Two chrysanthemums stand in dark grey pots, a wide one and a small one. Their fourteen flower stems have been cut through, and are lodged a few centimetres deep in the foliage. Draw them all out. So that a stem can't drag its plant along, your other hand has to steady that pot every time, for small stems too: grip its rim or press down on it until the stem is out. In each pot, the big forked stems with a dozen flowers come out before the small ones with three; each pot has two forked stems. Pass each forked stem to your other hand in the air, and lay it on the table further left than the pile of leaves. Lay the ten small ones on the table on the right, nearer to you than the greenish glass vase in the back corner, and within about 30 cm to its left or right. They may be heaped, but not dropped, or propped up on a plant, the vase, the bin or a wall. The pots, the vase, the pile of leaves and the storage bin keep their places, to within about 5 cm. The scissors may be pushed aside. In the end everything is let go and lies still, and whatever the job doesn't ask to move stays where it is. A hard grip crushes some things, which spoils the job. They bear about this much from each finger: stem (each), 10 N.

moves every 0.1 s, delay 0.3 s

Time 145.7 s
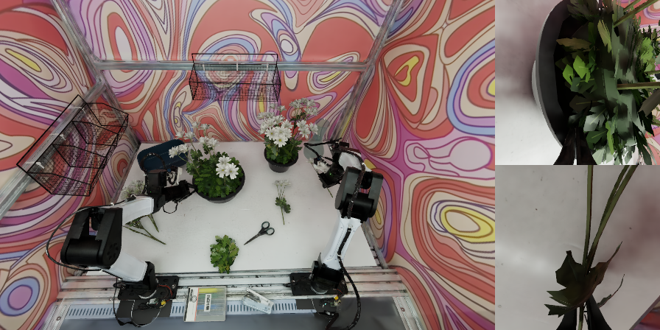C550 R598706390498599510590498543006 L450693379563553557566425496004

R498515492495502502500 L496520488490498502500
R498514491495502502500 L496520488490498502500
R497513491495502502500 L496520488490498502500
R497511490495502502500 L496520488490498502500
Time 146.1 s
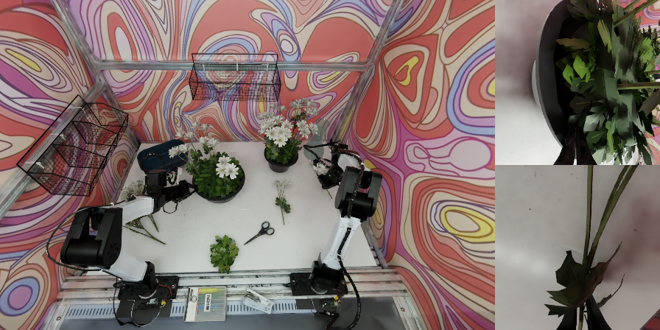C550 R598709390498599510590497543006 L450693379563553557566425496004

R497510489495502502500 L496520488490498502500
R497509489495502502500 L496520488490498502500
R497509489494502502500 L496520488490498502500
R497507490495502502500 L496520488490498502500
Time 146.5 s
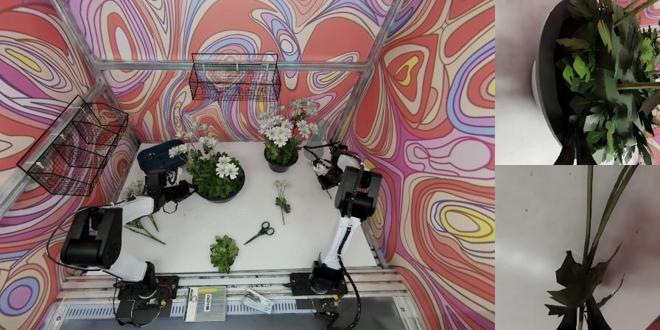C550 R598710390498599511590497543006 L450693379563553557566425496004

R498507491495501502500 L496520488490498502500
R498505492496501502500 L496520488490498502500
R498503494497501501500 L496520488490498502500
R498501496 L496520488490498502500
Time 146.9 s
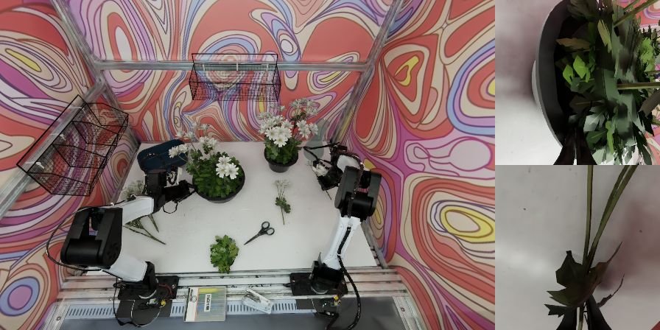C550 R598711390498599510591498542006 L450693379563553557566425496004

R499500498 L496520488490498502500
R499500499 L496520488490498502500
L496520488490498502500
L496520488490498502500
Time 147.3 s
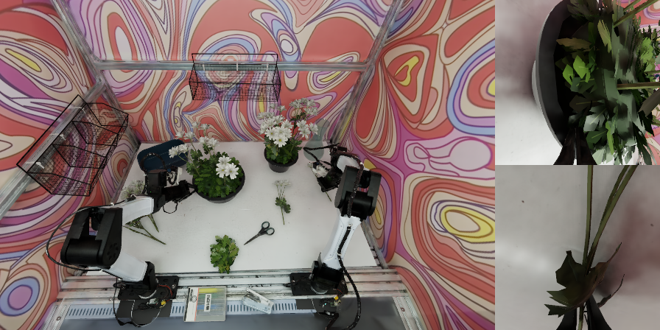C550 R598712388497600507591500541006 L450693379563553557566425496004

L496520488490498502500
R500499501500499500518 L496520488490498502500
R500499501500499500518 L496520488490498502500
R500499501500499500510 L496520488490498502500
L496520488490498502500
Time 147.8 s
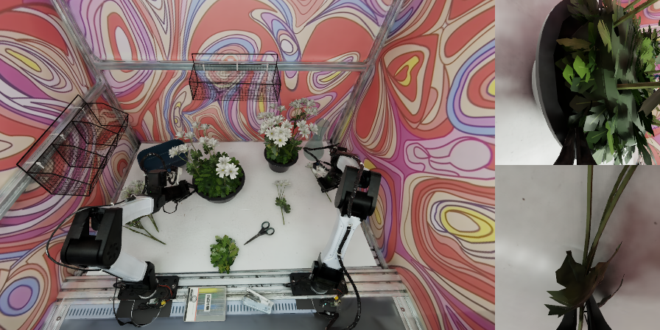C550 R598712388497600507591500541009 L450693379563553557566425496004

L496520488490498502500
L496520488490498502500
R502479497 L496520488490498502500
R504459493 L496520488490498502500
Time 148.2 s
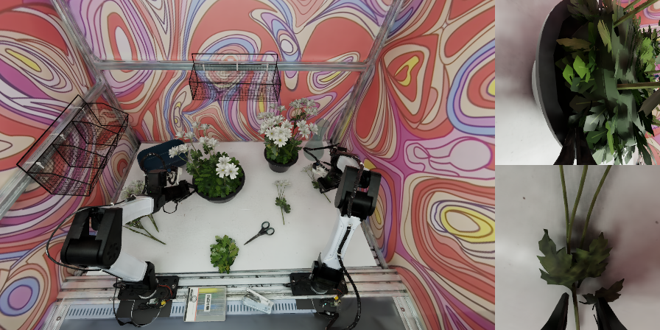C550 R598712387497600506591500541023 L450693379563553557566425496004

R499453493503499501500 L496520488490498502500
R493452493507498501500 L496520488490498502500
R477460493512496504500 L496520488490498502500
R463469493515494507500 L496520488490498502500
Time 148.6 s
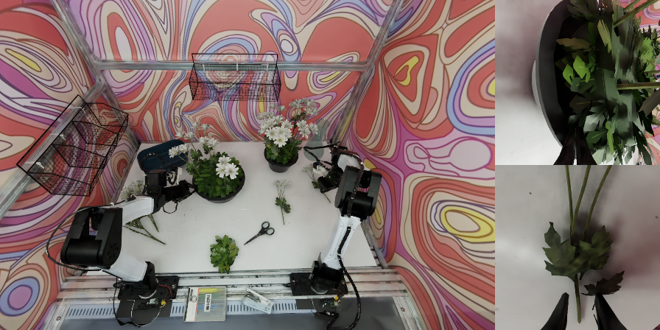C550 R598709386496600504591502541023 L450693379563553557566425496004

R461480495515493508500 L496520488490498502500
R456483502518492508500 L496520488490498502500
R455484508521492509500 L496520488490498502500
R460484509521493508500 L496520488490498502500
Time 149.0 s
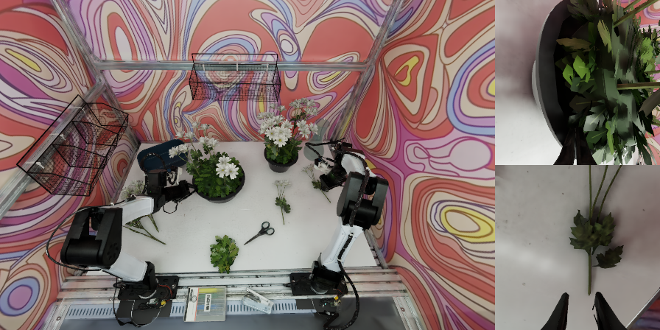C550 R593699382493599511590502543023 L450693379563553557566425496004

R458480510522493509500 L496520488490498502500
R457479512523494510500 L496520488490498502500
R460480510521494510500 L496520488490498502500
R458479510521494511500 L496520488490498502500
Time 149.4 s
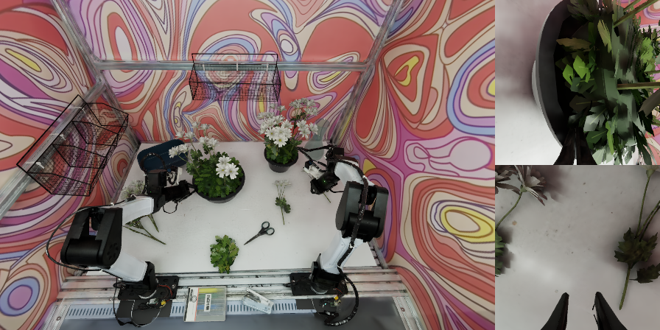C550 R580698379484596521586503551023 L450693379563553557566425496004

R456478510522493512500 L496520488490498502500
R459478509521493512500 L496520488490498502500
R457476509521493513500 L496520488490498502500
R456474510522493514500 L496520488490498502500
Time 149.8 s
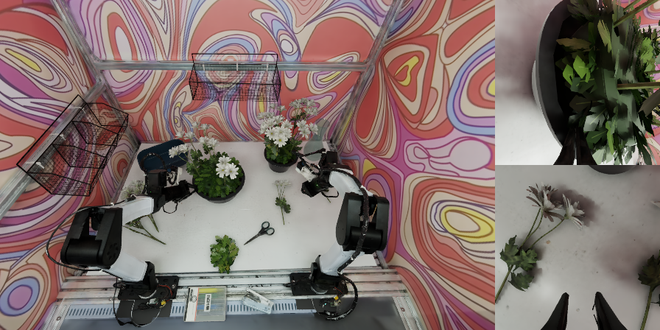C550 R568696378474591533582503557023 L450693379563553557566425496004

R458475509520493513500 L496520488490498502500
R456474508520492513500 L496520488490498502500
R455473509521492514500 L496520488490498502500
R459474507520493513500 L496520488490498502500
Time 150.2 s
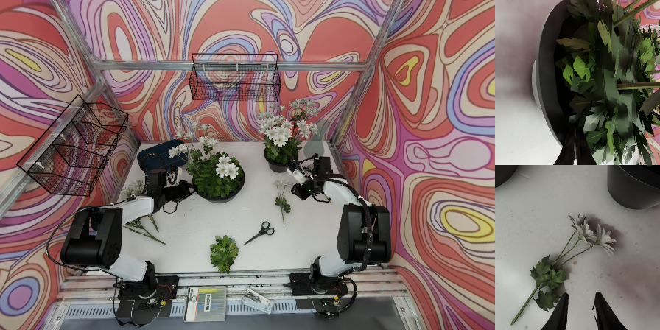C550 R555694377462582542577503564023 L450693379563553557566425496004

R457473507520492515500 L496520488490498502500
R455470508521492516500 L496520488490498502500
R458471508520492515500 L496520488490498502500
R456469506521492516500 L496520488490498502500
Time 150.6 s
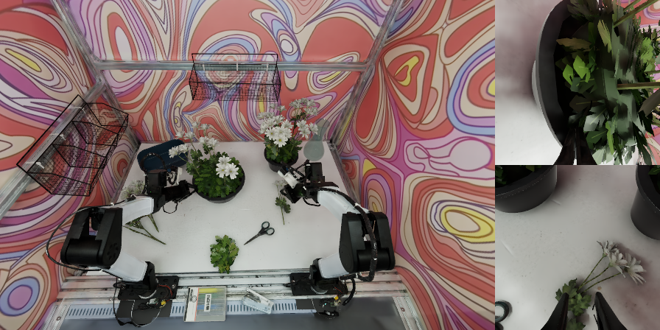C550 R543692376450573547571503570023 L450693379563553557566425496004

R455467507522492517500 L496520488490498502500
R459468506520492516500 L496520488490498502500
R457467506520492517500 L496520488490498502500
R456468505520492518500 L496520488490498502500
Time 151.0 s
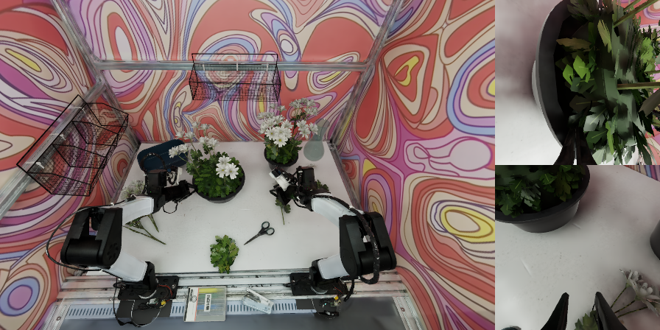C550 R531691375439561550565503576023 L450693379563553557566425496004

R460474503518492517500 L496520488490498502500
R459472501518492518500 L496520488490498502500
R457468502520492519500 L496520488490498502500
R460467500519493518500 L496520488490498502500
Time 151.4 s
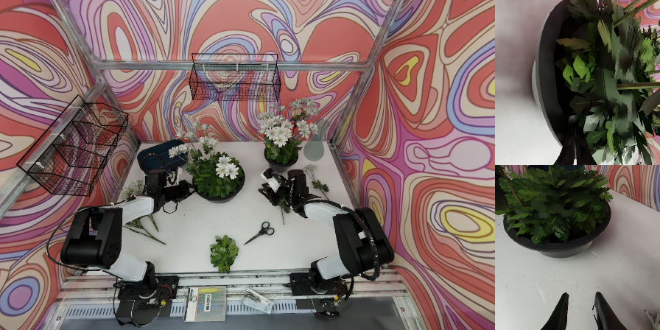C550 R518688375427546551558501582023 L450693379563553557566425496004

R460467499519493519509 L496520488490498502500
R463465499518493520509 L496520488490498502500
R465466498518494519505 L496520488490498502500
R476467498515496516500 L496520488490498502500
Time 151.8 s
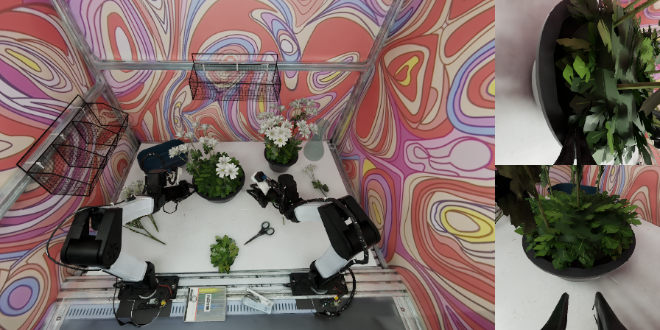C550 R505687374418532549551500586025 L450693379563553557566425496004

R480464499515497515500 L496520488490498502500
R482464500514498514500 L496520488490498502500
R482469500513497513500 L496520488490498502500
R483471500512498512500 L496520488490498502500
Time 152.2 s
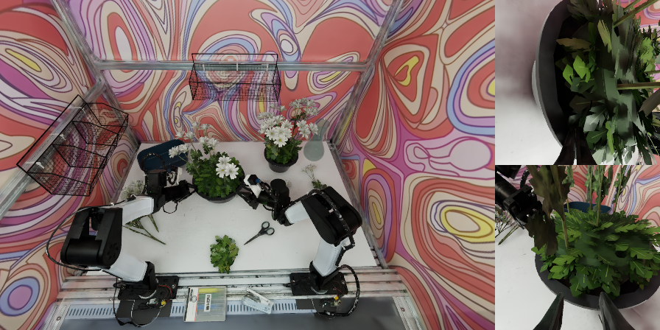C550 R495685373412517545545498589031 L450693379563553557566425496004

R487471501511498512500 L496520488490498502500
R488471500510499511500 L496520488490498502500
R489472500510499511500 L496520488490498502500
R489474500510499510500 L496520488490498502500
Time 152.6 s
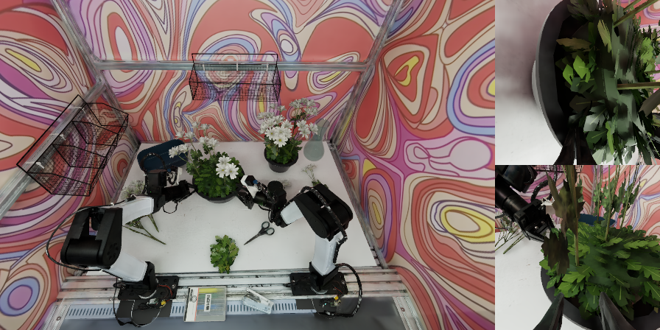C550 R491684372410510542542497591031 L450693379563553557566425496004

R489476500509499510500 L496520488490498502500
R493477501508500508500 L496520488490498502500
R496477501507501507500 L496520488490498502500
R499477501507501507500 L496520488490498502500
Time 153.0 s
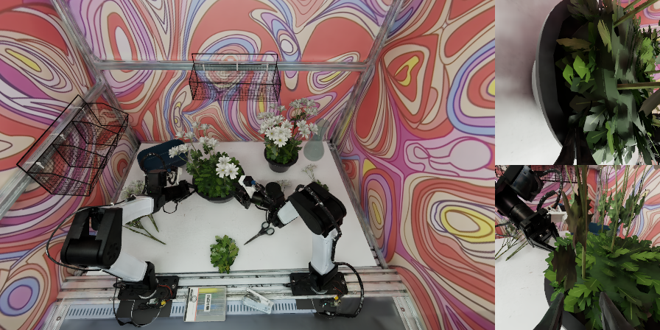C550 R487683372409504540540496591031 L450693379563553557566425496004

R499478501506501506500 L496520488490498502500
R499479501506501506500 L496520488490498502500
R499480501506501506500 L496520488490498502500
R499482500506501505500 L496520488490498502500
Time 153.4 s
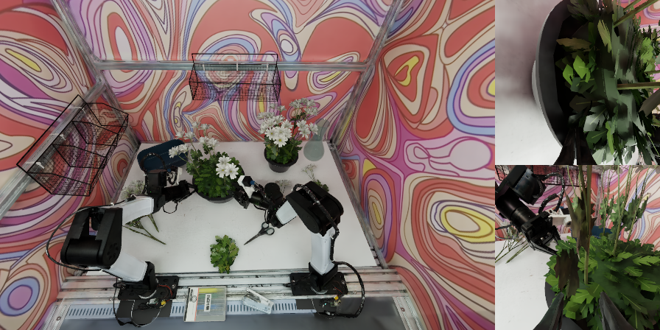C550 R486682372408502540540496592031 L450693379563553557566425496004

R499486500505501504500 L496520488490498502500
R500491500503500502500 L496520488490498502500
R500495501 L496520488490498502500
R500498500 L496520488490498502500
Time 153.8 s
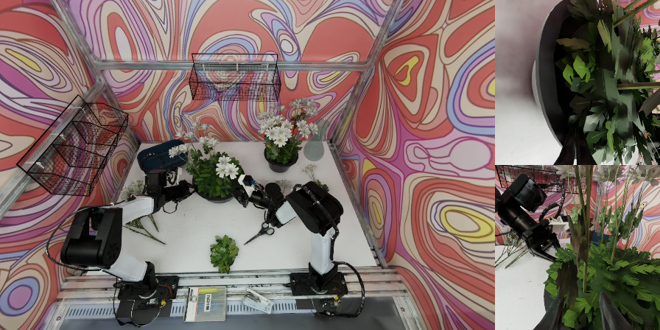C550 R486678372409497541541494591031 L450693379563553557566425496004

L496520488490498502500
L496520488490498502500
L496520488490498502500
R495499504498500501500 L496520488490498502500
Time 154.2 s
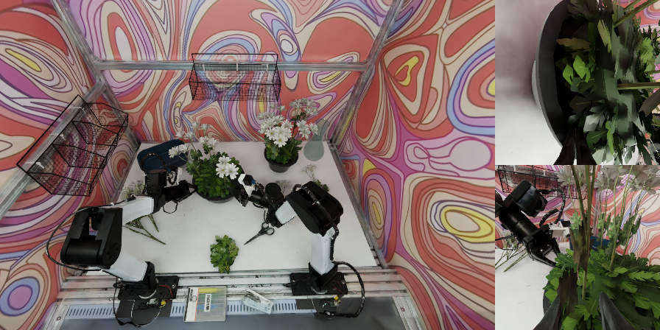C550 R486677372409495541541493591031 L450693379563553557566425496004

R490499508497500501500 L496520488490498502500
R487499510496500501500 L496520488490498502500
R487506510494500500500 L496520488490498502500
R491514507493500498500 L496520488490498502500
R492518506493500497500 L496520488490498502500
R491518505494500497500 L496520488490498502500
R490516505495501497500 L496520488490498502500
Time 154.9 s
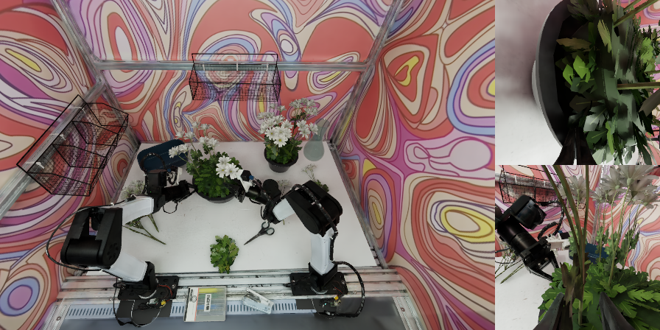C550 R482672375409490540541493591031 L450693379563553557566425496004

R490516505495501497500 L496520488490498502500
R493516505495501497485 L496520488490498502500
R494516505495501497485 L496520488490498502500
R496517504495501497492 L496520488490498502500
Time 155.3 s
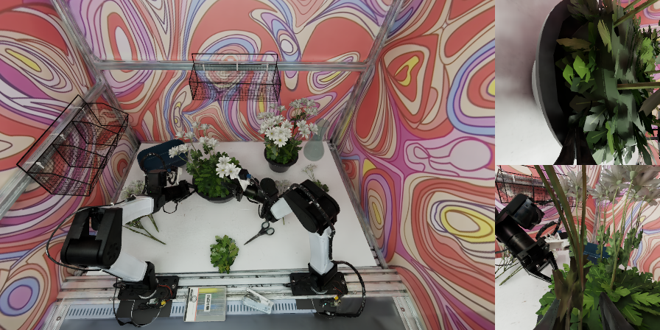C550 R480672376409491540540495591031 L450693379563553557566425496004

R496516503495500497500 L496520488490498502500
R497516502496500497500 L496520488490498502500
R497516502496500497500 L496520488490498502500
R498516501496500497500 L496520488490498502500
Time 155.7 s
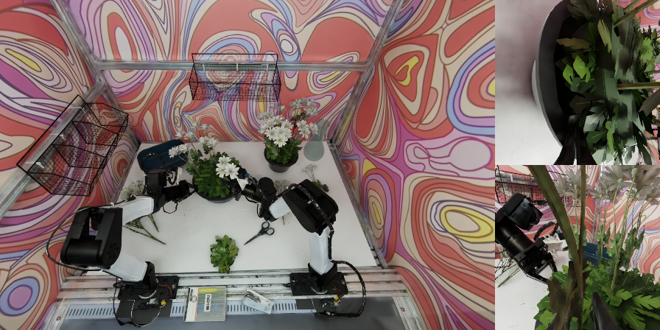C550 R479672376409491540541495591017 L450693379563553557566425496004

R498516501496500497500 L496520488490498502500
R498513501496500497500 L496520488490498502500
R499508501 L496520488490498502500
R499503501 L496520488490498502500
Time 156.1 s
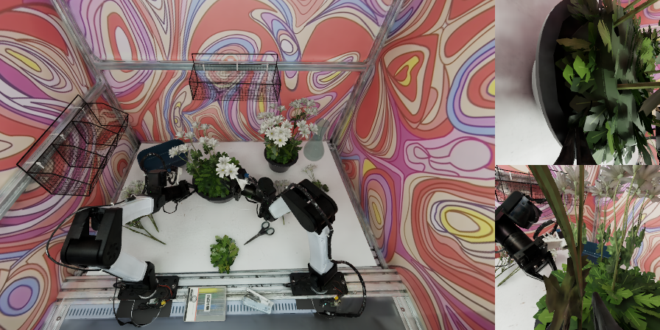C550 R478673377409492540541496591017 L450693379563553557566425496004

L496520488490498502500
L496520488490498502500
L496520488490498502500
R500500500501500500495 L496520488490498502500
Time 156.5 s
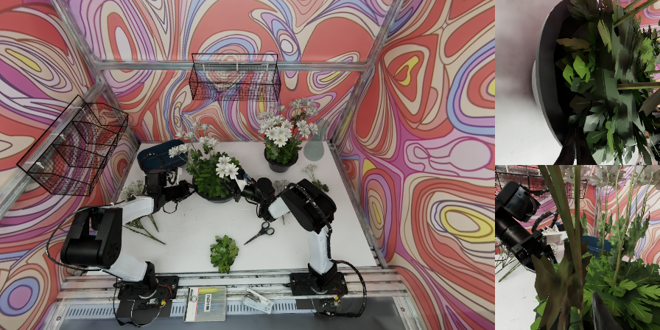C550 R478676377409496541541498591017 L450693379563553557566425496004

R500500499501500500495 L496520488490498502500
L496520488490498502500
L496520488490498502500
L496520488490498502500
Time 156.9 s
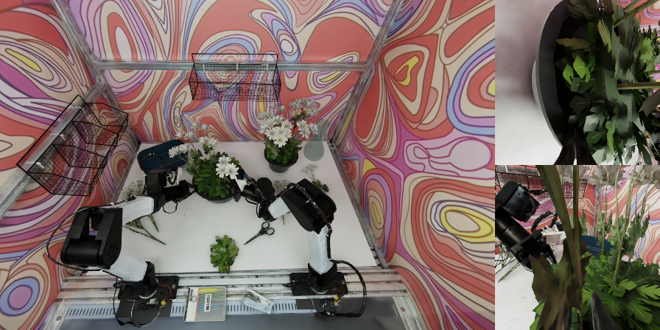C550 R478676377409496541541498591013 L450693379563553557566425496004

L496520488490498502500
R501498500500500501495 L496520488490498502500
R501498500501500501495 L496520488490498502500
L496520488490498502500
L496520488490498502500
L496520488490498502500
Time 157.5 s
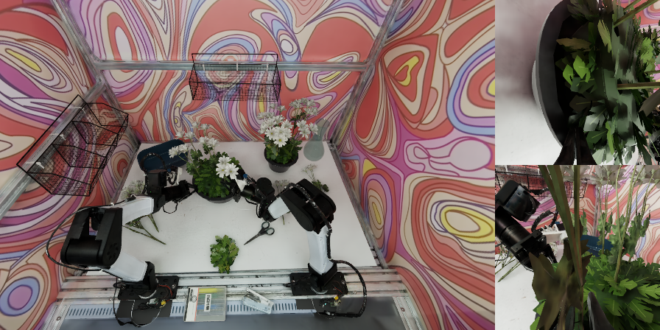C550 R478677377409496541541498591007 L450693379563553557566425496004

L496520488490498502500
L496520488490498502500
L496520488490498502500
L496520488490498502500
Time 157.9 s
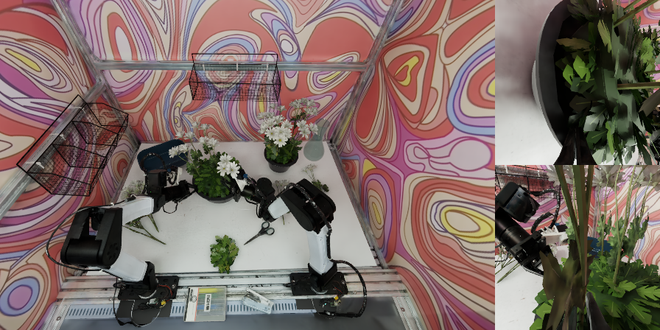C550 R478676377409495541541497591006 L450693379563553557566425496004

L496520488490498502500
L496520488490498502500
L496520488490498502500
L496520488490498502500
L496520488490498502500
R500495500 L496520488490498502500
R501489499 L496520488490498502500
R502473498 L496520488490498502500
R503456497 L496520488490498502500
R503450497 L496520488490498502500
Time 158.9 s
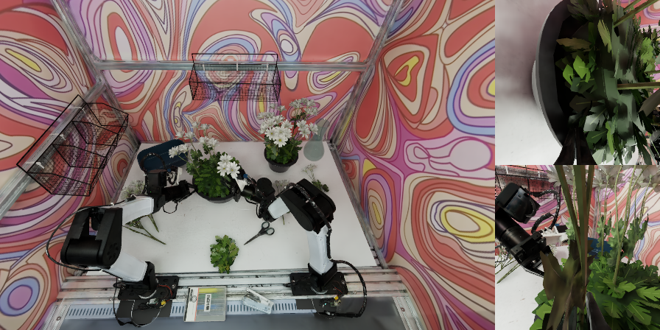C550 R478676377409495541541497591006 L450693379563553557566425496004

R502448497503500502500 L496520488490498502500
R500466499 L496520488490498502500
R500487500 L496520488490498502500
R500496501 L496520488490498502500
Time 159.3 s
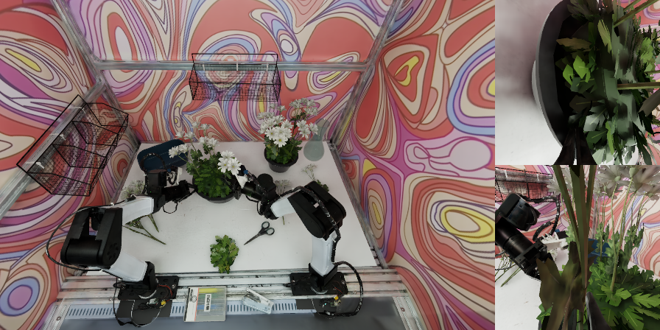C550 R479668376409496541542498591006 L450693379563553557566425496004

R500493500 L496520488490498502500
R500491500 L496520488490498502500
R500490500 L496520488490498502500
R500488500 L496520488490498502500
